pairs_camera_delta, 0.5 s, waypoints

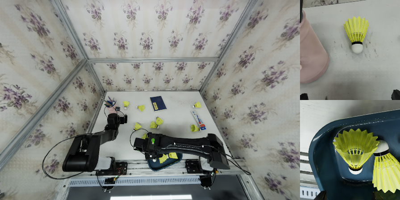R 19 351 604, -1 65 76, 98 -14 13, 47. L -260 130 823, -4 -37 93, 99 7 7, 89. Camera 791, 1 -65 -76

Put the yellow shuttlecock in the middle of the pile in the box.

R: position x=+41 y=-171 z=+109 rotation rx=+4.4 ry=-1.8 rz=-1.5 grip=+12 | L: position x=+0 y=+0 z=+0
